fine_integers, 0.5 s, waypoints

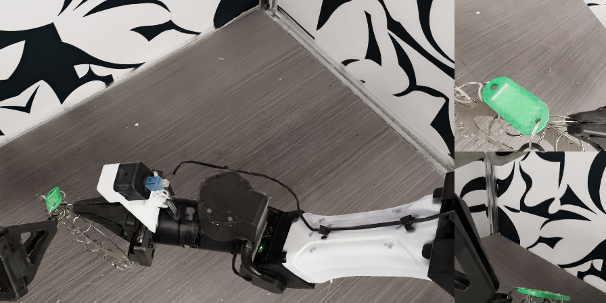R 416 5 239, 69 72 4, 72 -69 0, 2. L 421 62 240, 33 -75 -57, -62 -63 47, 17. Camera 136 -4 753, 41 -30 -86, -59 -81 0
41649,455,23881,-17048,-7278,-17790,175,42109,6204,24019,22085,-6139,7592,1679

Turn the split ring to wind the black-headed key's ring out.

42131,1709,24158,-14544,-6219,-19355,0,42697,7312,24324,21339,-5018,6482,72
